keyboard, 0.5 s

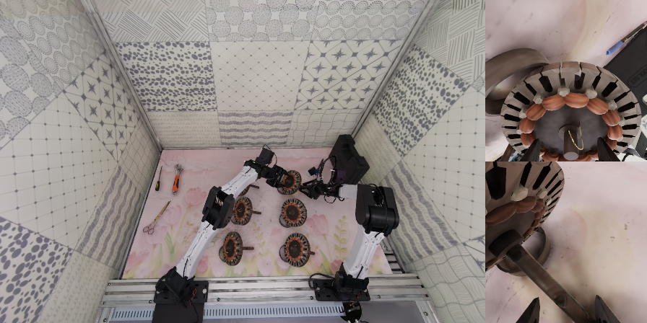R 314 881 546, -69 55 46, 66 23 72, 45. L 216 822 547, 82 57 0, 43 -62 66, 50. Camera 906, 0 77 63, 100 0 0

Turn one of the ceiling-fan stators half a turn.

R> x9 L> x2
